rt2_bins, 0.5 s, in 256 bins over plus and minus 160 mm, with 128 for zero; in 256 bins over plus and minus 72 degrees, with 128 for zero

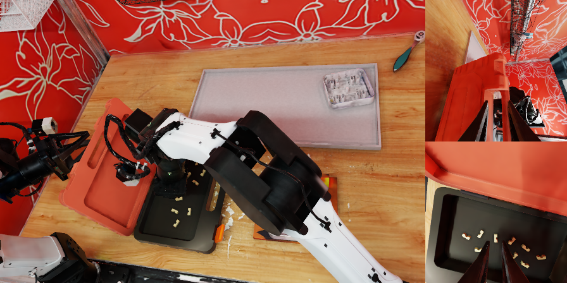R 210 146 49, -8 32 -94, 98 19 -1, 21. L 250 309 195, 70 -70 -13, -1 -19 98, 32. Camera -92 -191 705, 53 32 -79, 19 -95 -26

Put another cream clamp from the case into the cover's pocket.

0 128 126 107 129 127 130 196 128 128 128 128 128 128 167
